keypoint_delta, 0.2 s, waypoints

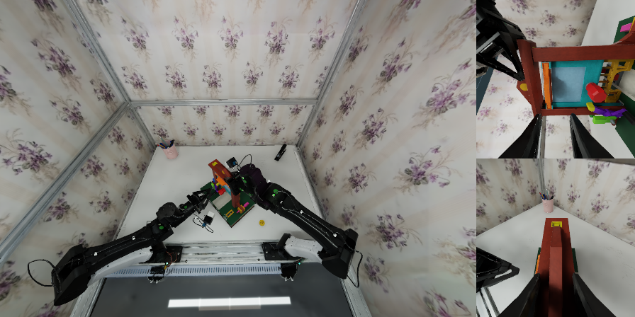R -37 577 381, -60 47 65, 73 -1 68, 39. L -136 649 336, 74 -1 67, -1 100 3, 36. Camera 883, 0 76 65, 100 0 0

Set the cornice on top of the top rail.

R507496493497499498503499504 L500500500500504500500495500
